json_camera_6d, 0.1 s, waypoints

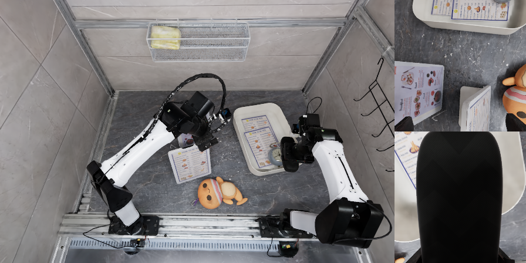R 380 107 834, 4 37 93, 99 10 -8, 61. L 40 4 758, 41 17 89, 38 86 -34, 91. Camera 932, -2 -52 -85
{"right": {"position": [0.380, 0.107, 0.834], "rotation": [0.125, -0.925, 0.359, 0.991, 0.101, -0.085], "gripper": 0.061}, "left": {"position": [0.040, 0.004, 0.758], "rotation": [0.828, -0.480, -0.290, 0.379, 0.860, -0.343], "gripper": 0.091}}

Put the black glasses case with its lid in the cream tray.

{"right": {"position": [0.373, 0.061, 0.857], "rotation": [0.072, -0.944, 0.322, 0.997, 0.054, -0.063], "gripper": 0.019}, "left": {"position": [0.041, 0.005, 0.760], "rotation": [0.835, -0.474, -0.281, 0.372, 0.861, -0.347], "gripper": 0.092}}
